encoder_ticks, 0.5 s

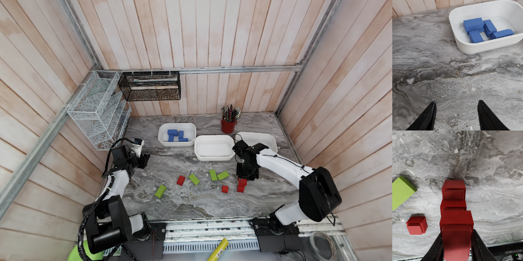R joints 28 86 57 -62 0 42, 213 -193 81, -1 0 -100, -24 -97 0, 31. L joints 17 73 38 -9 25 22, 347 334 126, 74 -22 -64, -29 -96 0, 51. Camera -121 48 897, 63 0 -78, -3 -100 -2
2363,3023,2700,1342,2051,2529,31,2240,2881,2478,1945,2332,2304,51

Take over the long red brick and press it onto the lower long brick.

2346,3036,2753,1287,2055,2516,0,2240,2881,2478,1945,2332,2304,52
